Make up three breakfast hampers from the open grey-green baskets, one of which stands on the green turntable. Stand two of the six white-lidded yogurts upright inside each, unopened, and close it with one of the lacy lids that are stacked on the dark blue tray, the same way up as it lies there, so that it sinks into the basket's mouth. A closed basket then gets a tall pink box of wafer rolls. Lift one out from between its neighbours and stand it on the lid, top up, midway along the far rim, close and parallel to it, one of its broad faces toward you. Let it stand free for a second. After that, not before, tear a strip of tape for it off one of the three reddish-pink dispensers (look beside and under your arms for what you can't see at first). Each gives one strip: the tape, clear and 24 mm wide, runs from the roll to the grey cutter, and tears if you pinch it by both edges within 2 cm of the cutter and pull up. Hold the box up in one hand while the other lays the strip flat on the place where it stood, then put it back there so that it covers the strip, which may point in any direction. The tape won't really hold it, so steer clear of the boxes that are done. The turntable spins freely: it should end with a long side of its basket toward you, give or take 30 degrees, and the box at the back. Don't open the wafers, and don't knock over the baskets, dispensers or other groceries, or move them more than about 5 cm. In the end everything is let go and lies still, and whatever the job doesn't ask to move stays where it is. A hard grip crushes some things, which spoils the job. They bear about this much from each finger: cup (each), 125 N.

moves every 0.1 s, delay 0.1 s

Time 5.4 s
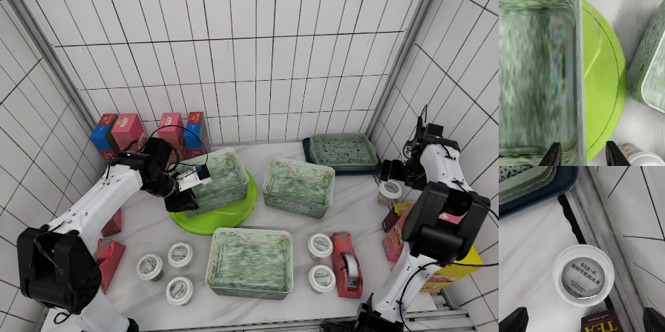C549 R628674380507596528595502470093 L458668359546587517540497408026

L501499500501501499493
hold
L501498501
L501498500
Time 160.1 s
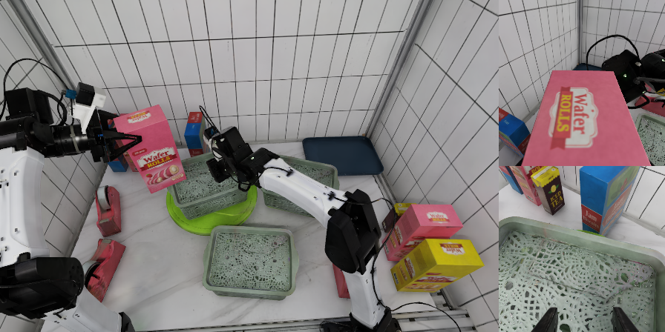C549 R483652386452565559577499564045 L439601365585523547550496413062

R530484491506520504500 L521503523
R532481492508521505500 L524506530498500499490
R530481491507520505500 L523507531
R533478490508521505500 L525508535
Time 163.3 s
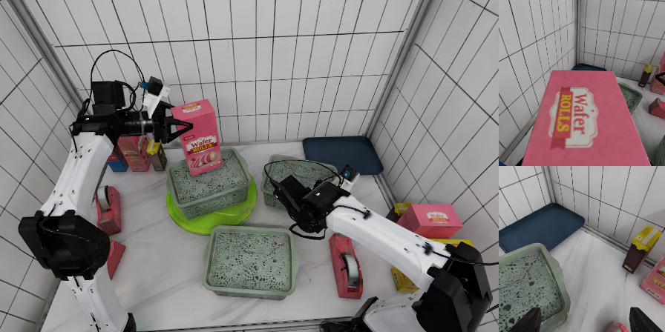C549 R568651349563546562570501428073 L461616391589524539542493410062

R544498478501518490500
R545497478501518490500
R545497477501519489500
R541496479501517490500
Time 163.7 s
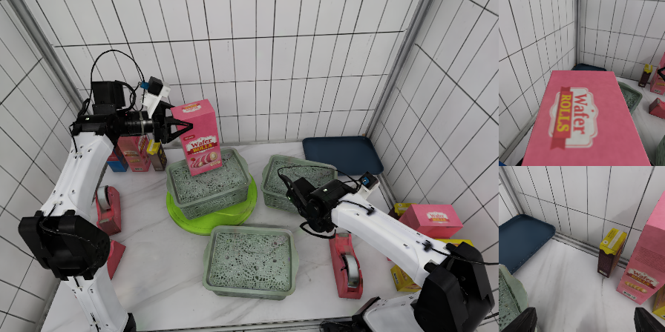C549 R580653344575544549554501416079 L461616391589524539542493410062

R541496479500517489507
R539496480499516489507
R538496481498515489500
R527495486497509490500
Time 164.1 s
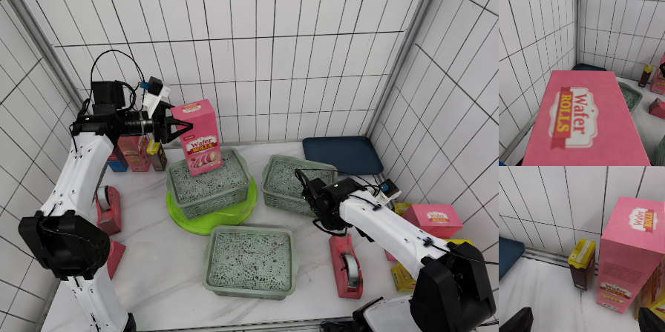C549 R591654339585541534536502407085 L461616391589524539542493410062

R522494488497507490500
R520494489496506491500
R520494489497507491500
R518494490496506491500
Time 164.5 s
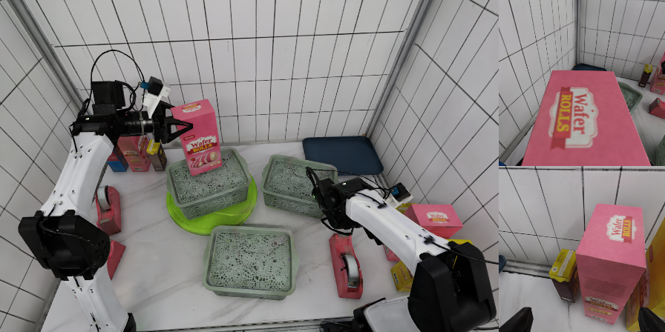C549 R597655337589539525527502404085 L461616391589524539542493410062

R515494491496505491500
R514494491495504492500
R514494491495504492500
R514494491494503492500
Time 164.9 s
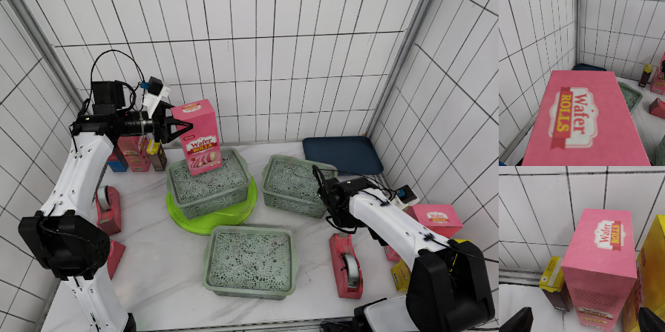C549 R601655336591537520521503402085 L461616391589524539542493410062

R514494492494503492500
R510494494495502492500
R507493496495500493500
R505493497495499493500
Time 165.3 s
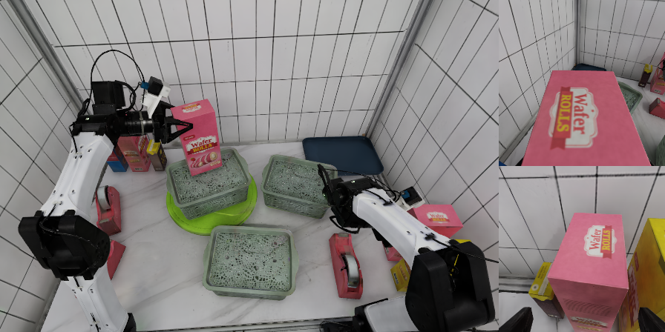C549 R603656334592537516517502401085 L461616391589524539542493410062

R505493497495499493500
R505493497495499493500
R505493496495499493500
R504494496495500494500
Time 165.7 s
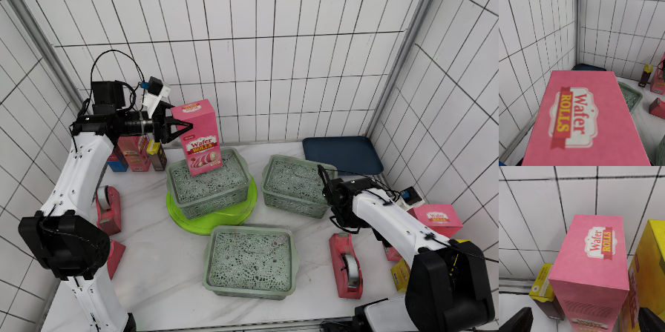C549 R603655334592535517517502401085 L461616391589524539542493410062

R503495497495500496500
R502497498496500498500
R501498499
hold
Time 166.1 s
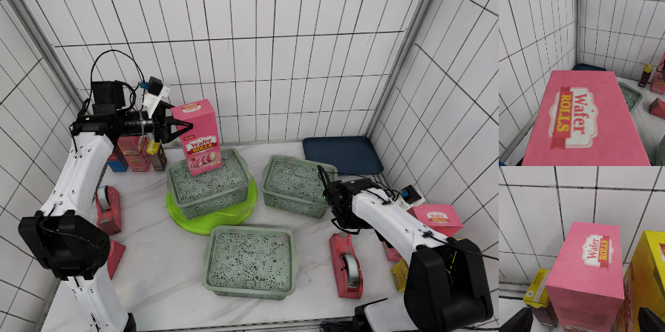C549 R605654334594531515517497402085 L461616391589524539542493410062

hold
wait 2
L500504500
L500507500
L500512500
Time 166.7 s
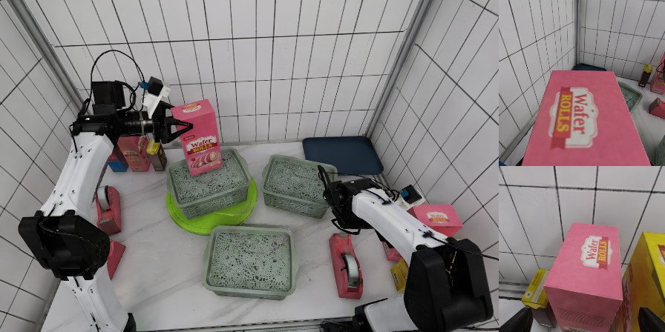C549 R605654333594531515517496402085 L461616391589524539542493410062

L500513500
L500509500
L500505500
L499506502502500500531
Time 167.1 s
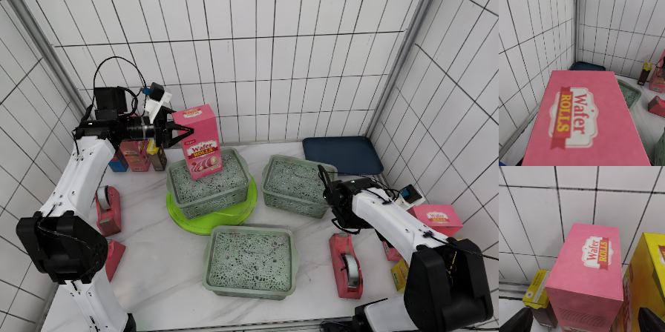C549 R605654334594531515517496402085 L461619390589524539542493409062

L499505503501500500531
L500505503500500500520
L501503502
L501503502
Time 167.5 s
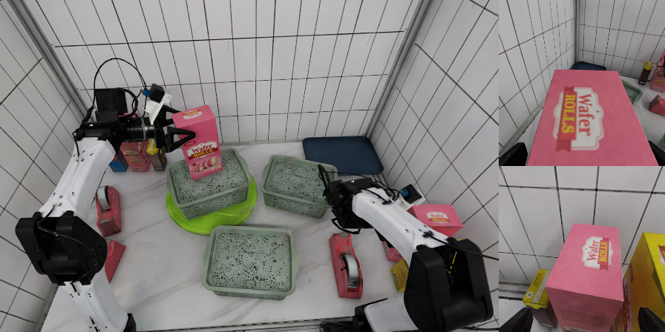C549 R605654334594531515517496402085 L461620390589524539542494409092

L500503502
R502504500501501500500 L493504500
R506507500501502500500 L487504497
R510512500501504500500 L477504492
R514517499500505500500 L469502488
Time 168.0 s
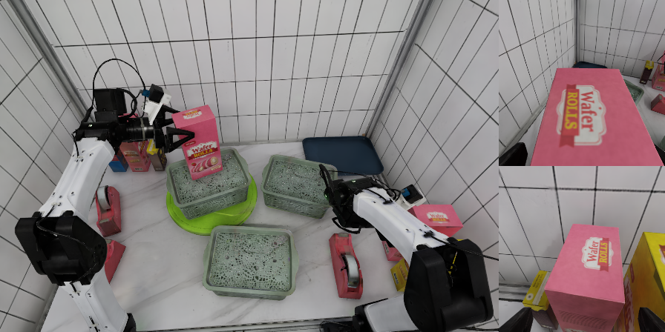C549 R606654334594531514516498401085 L460620391589524540542495409092

R515521499498505500500 L463504482498499502500
R515523500498505499500 L462505478497498503500
R513522501498504499500 L462510476496495506500
R512521502498503499500 L463514476494493508500
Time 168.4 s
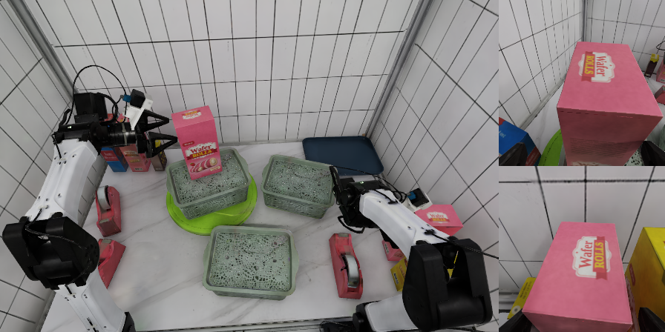C549 R610658334594532508509498400085 L447622388586527544547496412092

R510518501499502499500 L465518477493492509500
R509516502499502499500 L465525479491490511500
R508515501498502499500 L464531479490488512500
R508514501 L466531480489488512500
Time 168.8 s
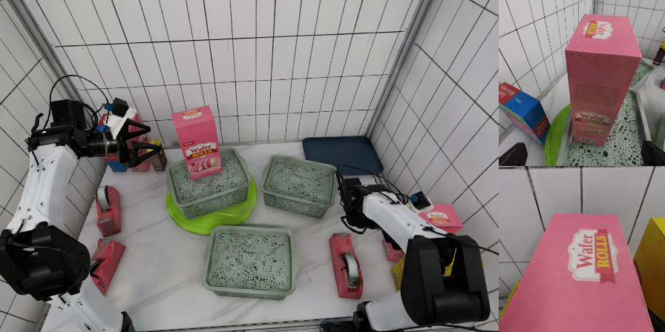C549 R613662334595532504505499400085 L436625381579535550554497416092

R506513500498501499500 L467532479489488512494
R505511499 L468532478489488513494
R503509500498501499500 L470533477489488512500
R502508499 L470534476488488512494
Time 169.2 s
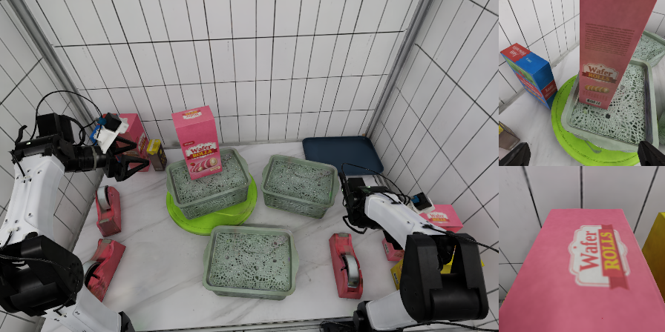C549 R615665335595533503503498400085 L426633374568548555565497424086

R501507499 L471535475488488512494
R501505498 L472535476488489512500
R501504498 L472536474487488512493
R501504498 L471536474486488512493
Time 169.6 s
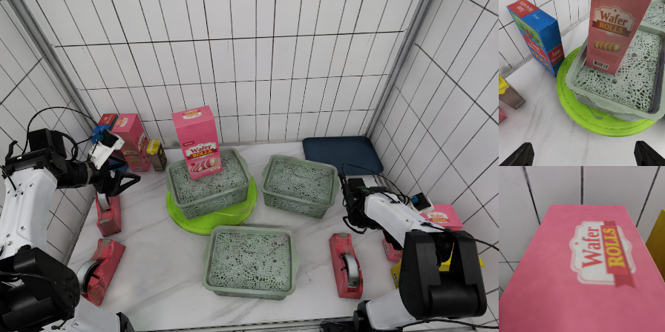C549 R616665335595533502503497400085 L418642366556560557573497432079

R500504498 L473534474487488511500
R500503499 L473533473486487510493
R500502499 L473534472485486510494
L476528476487487509500
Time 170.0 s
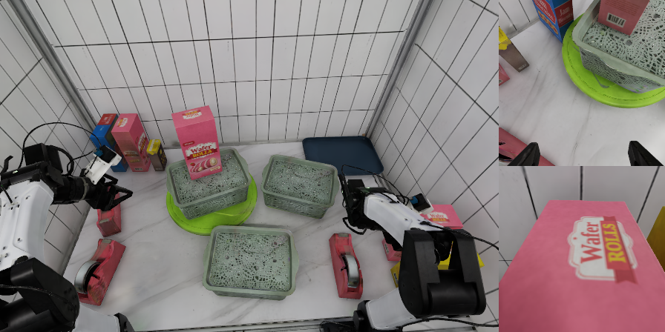C549 R616666334595533501503496400085 L411651358542572555581498441070

L474529474486486509500
L473530472484484509500
L476526475486485507500
L476526474485484507494
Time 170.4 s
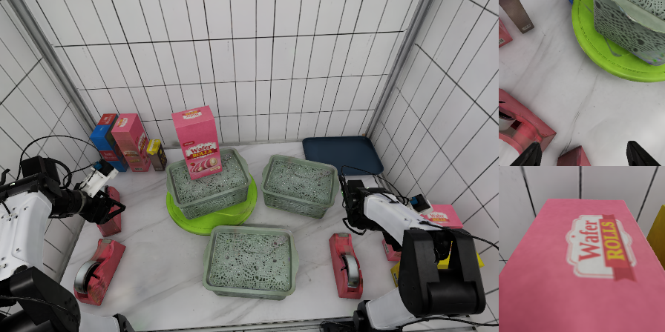C549 R616667334595532501503496400085 L405659350529581551587500451069

L474527471484482507493
L478523475486484505500
L478523475485484505500
L480521476486484504500
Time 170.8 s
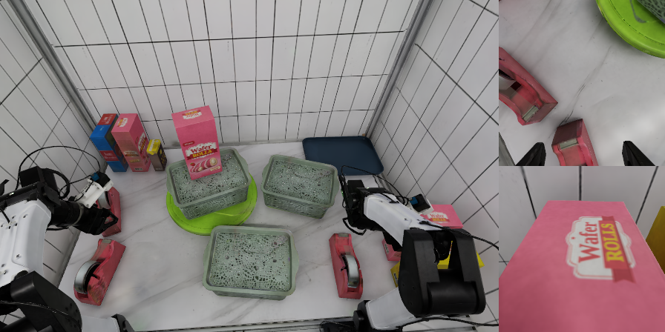C549 R616666334595532501503496400085 L399665343517588544593500462062

L481522474485484503500
L486516478488488502500
L488513481489489502494
L490513481490490501494
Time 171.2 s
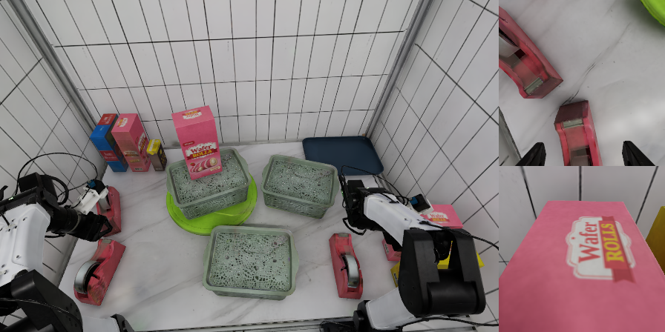C549 R616666334595532501503496400085 L394669338510592537596501473061

L491514480490490500500
L492513481490491500500
L493510483491492500500
L494510484491492500500
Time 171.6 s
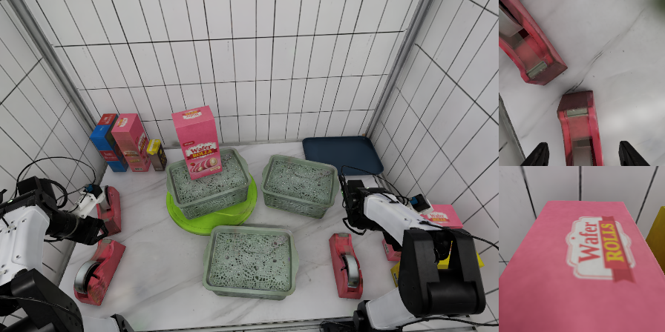C549 R616666334595532501503496400085 L392671335506594533598502478057

L495511483491492500500
L495512483491492499500
L496510485492493499500
L497507487493494499500
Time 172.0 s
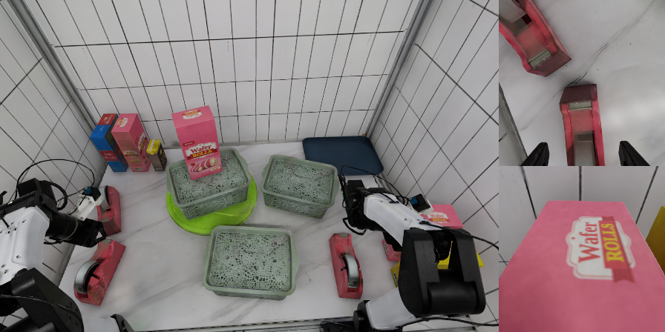C549 R616666334595532501503496400085 L391673333503595530598502482057

L499507489493495498500
L500506489494496498500
L500506489494496498500
L500506490494496498500
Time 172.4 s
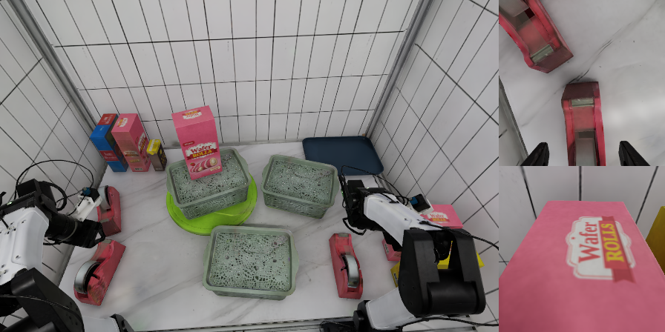C549 R616666334595532501503496400085 L390673333502596529599502484057

L501506491495497498500
L501505494496498499500
L501504497497499499500
L500503499
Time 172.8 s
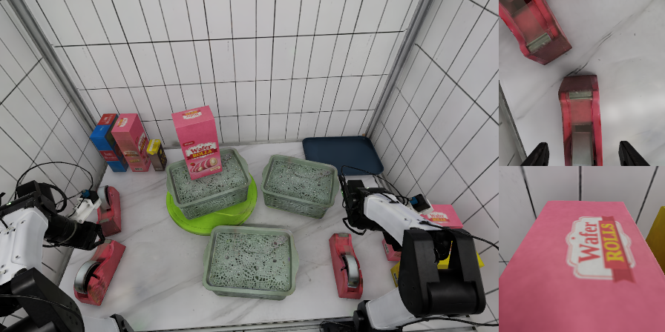C549 R616666334595532501503496400086 L390673330503597526599501487057

L500502500
hold
hold
hold
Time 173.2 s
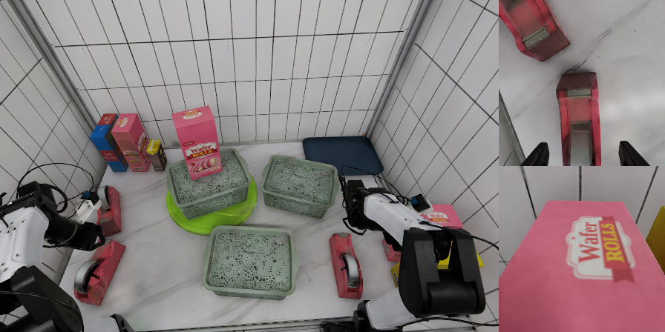C549 R616666334595532501503496400086 L390674330503597524599500487057

R500500500500500500467
R500500500500500500467
R500500500500500500482
R500500500500500500491
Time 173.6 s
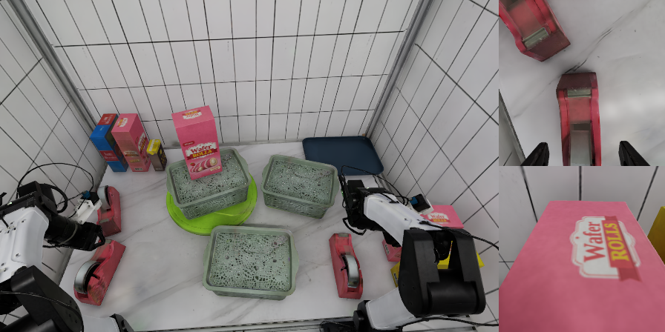C549 R616666334595532501503496400061 L390674330503597524599500487057

R500500500500500500492
R500500500500500500492
R500487500
R500474500500499500490
R501452500
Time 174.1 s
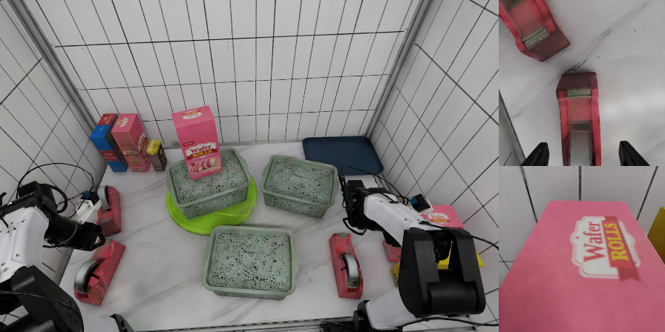C549 R616666334595532501503496400061 L390674330503597524599500487057

R501435501502497500490
R501426499501497500490
R500427496498497500490
R500429495495497500490
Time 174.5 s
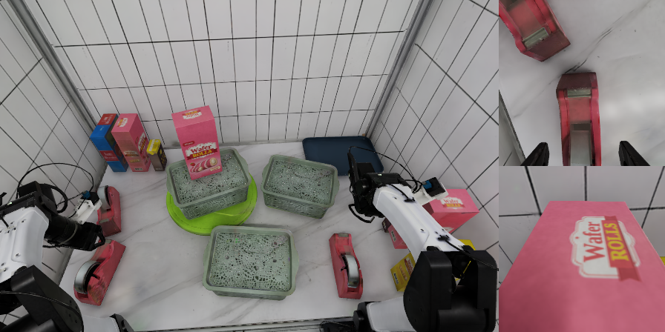C549 R616647336595532505505502400061 L390674330503597524599500487057

R500431494493497500490
R500453492493497500490
R500475492493498500490
R500494493493499500490
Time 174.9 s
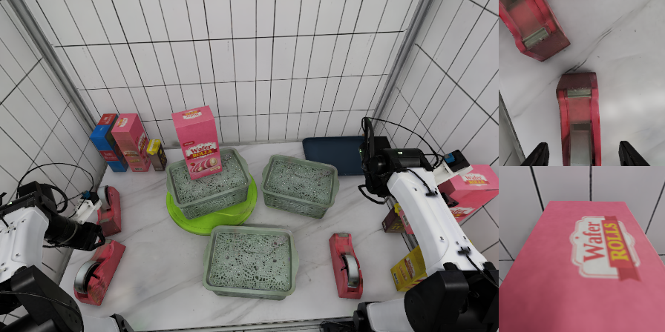C549 R616628336595531507507501400061 L390674330503597524599500487057

R500496496496499500490
R500496498
R501496499
R501496499
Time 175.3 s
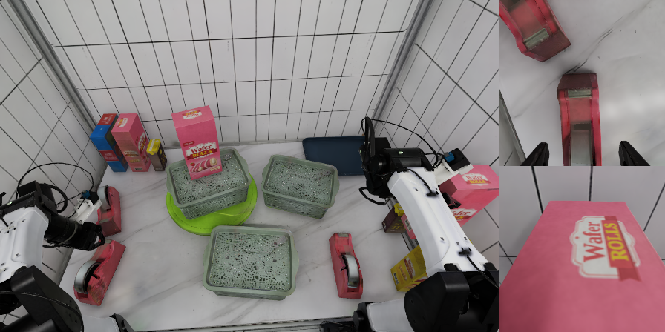C549 R616628335595532506508496400061 L390674330503597524599500487057

R500496499
R500496499
R500496499503501500490
R500497499
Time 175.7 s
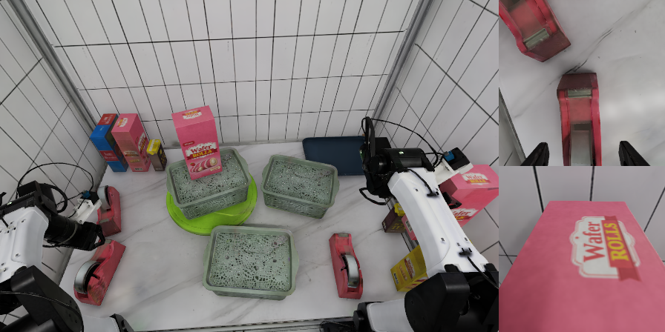C549 R616628335595532507509494401061 L390674330503597524599500487057

R500498499
hold
hold
hold
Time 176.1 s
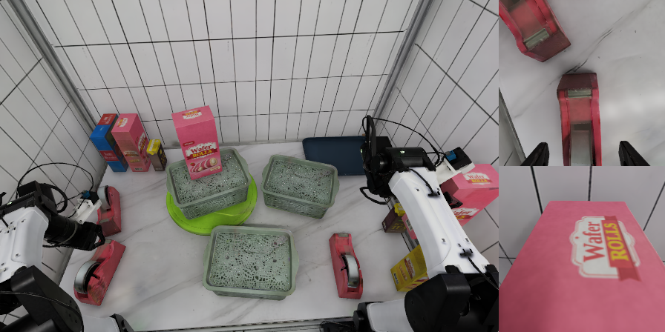C549 R616627335595532507508496400061 L390674330503597524599500487057

hold
hold
hold
R494498510500495500490
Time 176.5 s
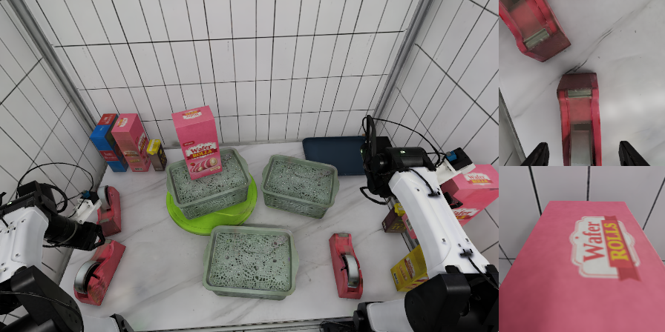C549 R616627335595532506508497400061 L390674330503597524599500487057

R487495520500490500490
R479491530500484500490
R473488538500480500490
R475489535500482500490
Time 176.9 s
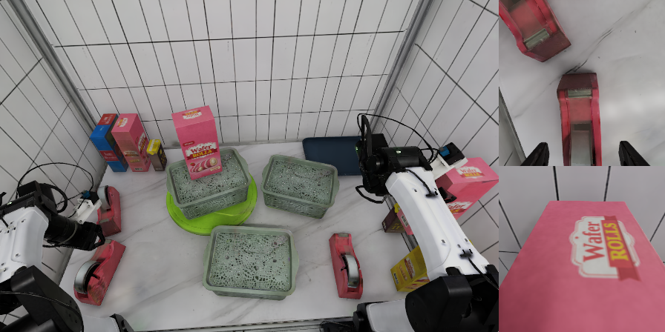C549 R613626339594531515517496402061 L390674330503597524599500487057

R475489537500481501490
R473490539500480501490
R475491535501481502490
R473491537501479502490
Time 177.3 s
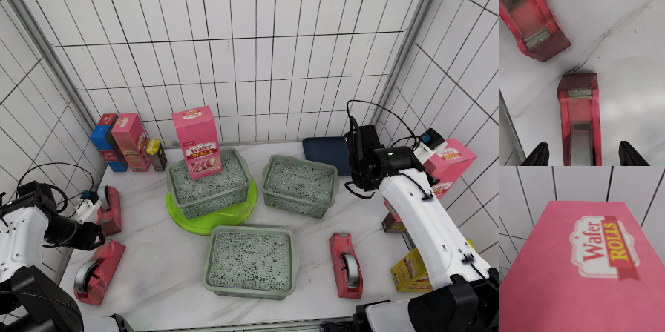C549 R606622348590531531534495406061 L390674330503597524599500487057

R472491540501477502490
R475494536500480502490
R472497538500478501490
R468498541499475501490
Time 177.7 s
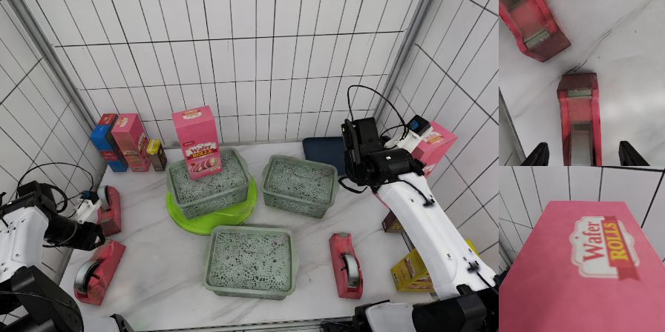C549 R600619356583531546550496413061 L390674330503597524599500487057

R472499535500479501490
R471496536501477502490
R469496538502474502490
R464497541502470502490
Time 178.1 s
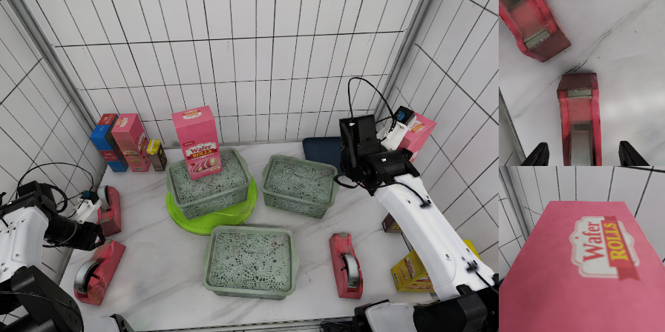C549 R595618364574532559564494423061 L390674330503597524599500487057

R461497542502468501490
R460495540503467501490
R460495538503466501490
R461496535504465501490
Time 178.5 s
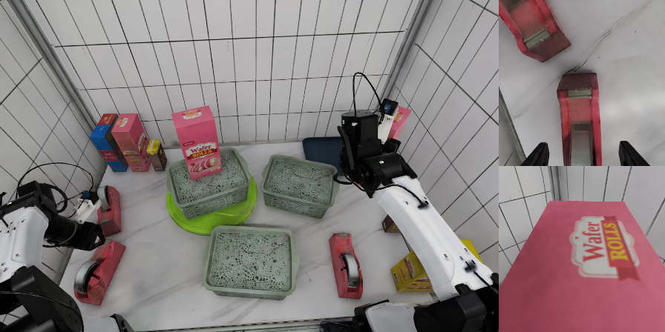C549 R588618373557535575581494442061 L390674330503597524599500487057

R462496532504465501490
R465496529505465501490
R467494527506466502490
R467494525506465502490
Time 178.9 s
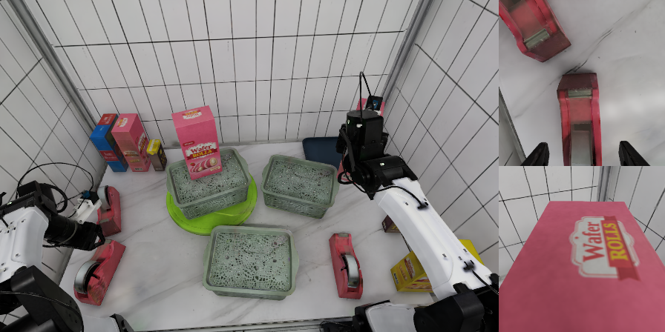C549 R581620381533537587594494466061 L390674330503597524599500487057

R466494523506465501490
R465494522507464501490
R465496521507464501490
R466497520507464501490
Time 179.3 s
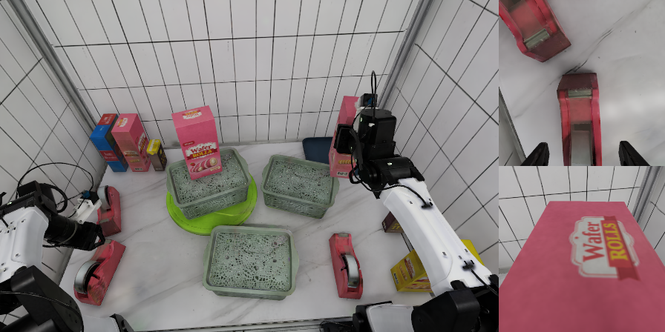C549 R577621386509538592600497492061 L390674330503597524599500487057

R466499520506463500490
R466501518506463500490
R467499516507463500490
R468494514508463500490
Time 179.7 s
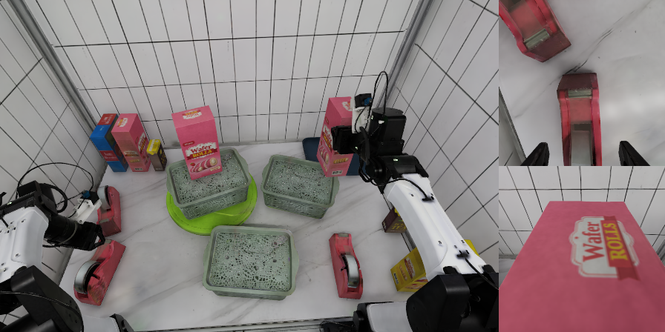C549 R573625391483540590598500518061 L390674330503597524599500487057

R469489512510462501490
R469486511511462501490
R470487508511462501490
R471489506511462501490
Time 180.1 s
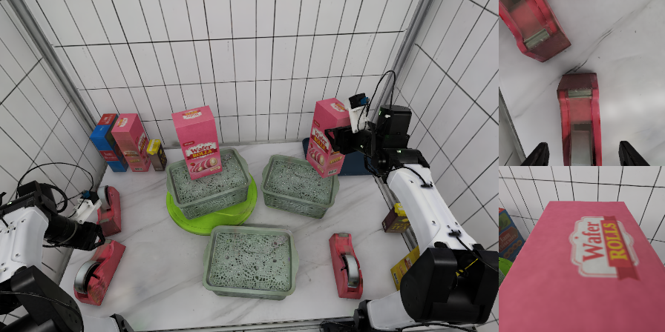C549 R569628396458539582590503544061 L390674330503597524599500487057

R472492504510462501490
R474496502508463501490
R475499500507463501490
R476502498506463501490
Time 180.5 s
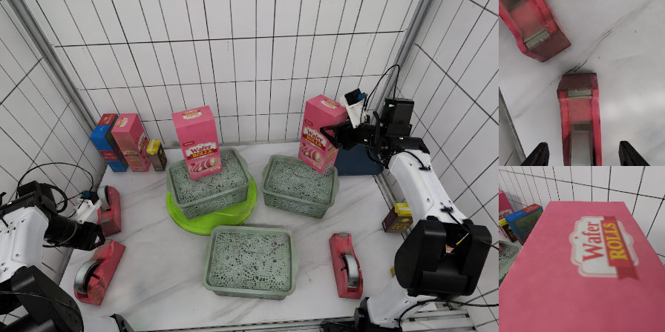C549 R565627401436536568574503568061 L390674330503597524599500487057

R477505496506463502490
R478511495505463503490
R479514493504465504490
R483512490503472505490
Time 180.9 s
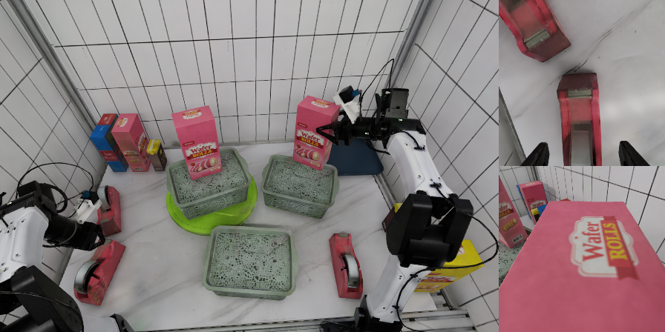C549 R561629406420536548551500586061 L390674330503597524599500487057

R486512487503480506490
R489509485503486506490
R491505489504489506490
R492508493503490506490
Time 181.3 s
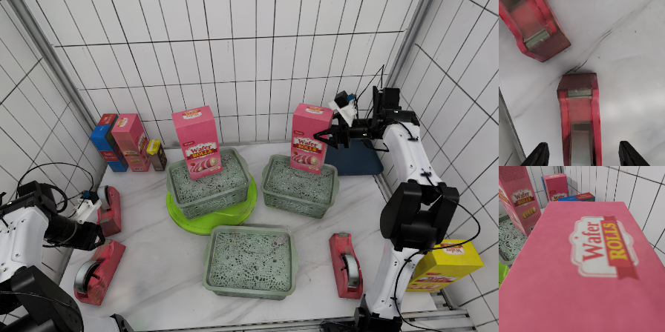C549 R558633405414537535538500592061 L390674330503597524599500487057

R493510495502491507490
R494512496502492507490
R494513497501492507490
R494510498501493507490
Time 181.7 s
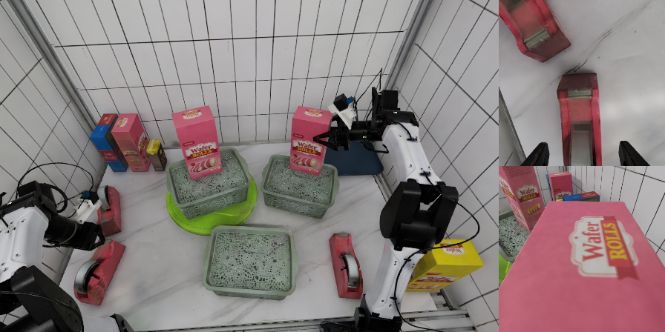C549 R558635404413537533535499594061 L390674330503597524599500487057

R494506498502493507490
R495503498502494507490
R494502497502494507490
R494503497502494507490
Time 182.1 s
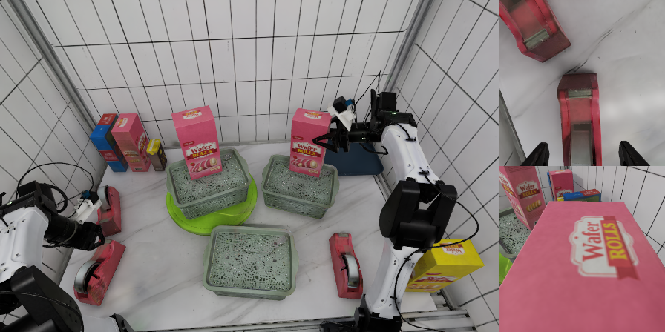C549 R558637404413537533535499594061 L390674330503597524599500487057

R495503497502494507490
R495501498502495507490
R496498499502496505490
R498497499502497504490
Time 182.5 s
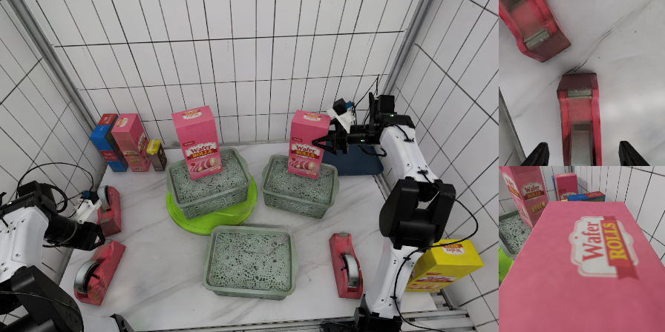C549 R557638404411534530532500595061 L390674330503597524599500487057

R499496499501498502490
R500497500
R500498500
R500497500
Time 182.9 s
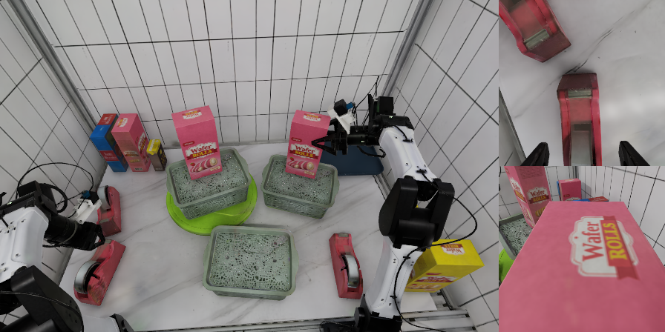C549 R556638404409531528529500596061 L390674330503597524599500487057

R500497500
R500497500
hold
hold
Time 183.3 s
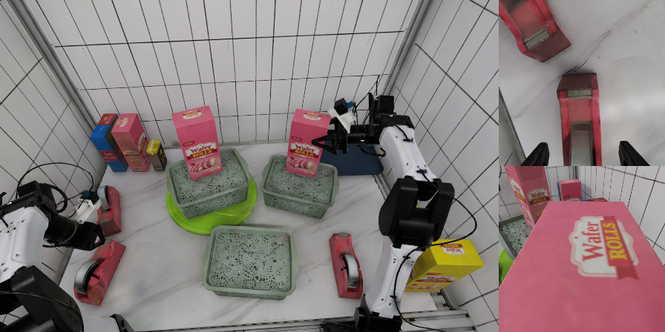C549 R556637404409530528529499596061 L390674330503597524599500487057

hold
hold
hold
hold
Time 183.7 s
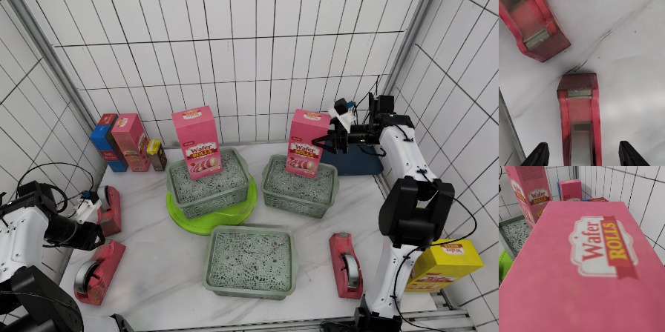C549 R556637404409531528529500596061 L390674330503597524599500487057

R500503500
R500506499
R500510498500499500490
R500514497
R500515496
R500516496500498500490
R500510496
